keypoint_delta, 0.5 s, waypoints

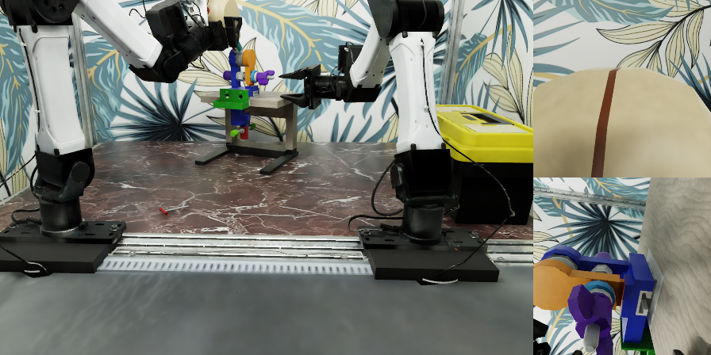R 47 135 1124, -90 3 43, 8 99 11, 48. L -106 -20 1072, 42 -36 83, 90 1 -44, 94. Camera 354, 0 32 95, 100 0 0

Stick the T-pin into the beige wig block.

R502484494498489491498497499 L479513460505496496497496500
